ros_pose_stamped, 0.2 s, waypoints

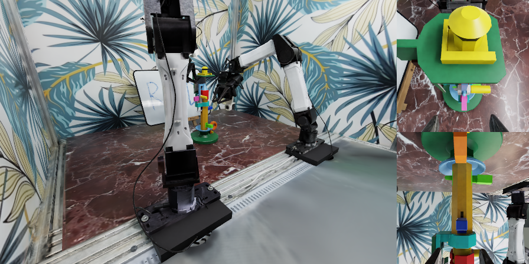R 352 -101 177, -13 85 -51, -99 -15 1, 35. L 329 62 284, 9 -73 -67, -99 -14 2, 46. Camera -301 462 349, 77 -53 -36, -57 -82 0
right_pose: {position: {x: 0.3519, y: -0.1006, z: 0.1769}, orientation: {x: -0.658, y: 0.570, z: 0.376, w: 0.318}}
right_gripper: {position: 0.0346}
left_pose: {position: {x: 0.3288, y: 0.0618, z: 0.2845}, orientation: {x: 0.694, y: -0.596, z: 0.299, w: 0.272}}
left_gripper: {position: 0.0458}

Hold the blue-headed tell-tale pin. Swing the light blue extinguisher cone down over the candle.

right_pose: {position: {x: 0.3516, y: -0.0952, z: 0.1745}, orientation: {x: -0.660, y: 0.569, z: 0.374, w: 0.319}}
right_gripper: {position: 0.0339}
left_pose: {position: {x: 0.3307, y: 0.0557, z: 0.2799}, orientation: {x: 0.692, y: -0.596, z: 0.303, w: 0.272}}
left_gripper: {position: 0.0190}
